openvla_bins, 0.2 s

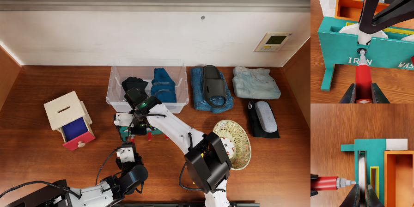R -104 114 751, -40 46 79, -7 -88 48, 6. L -102 190 749, 0 -62 79, 98 -14 -11, 16. Camera 820, 1 -47 -88

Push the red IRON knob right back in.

128 128 126 127 129 129 0 127 128 126 129 135 124 3
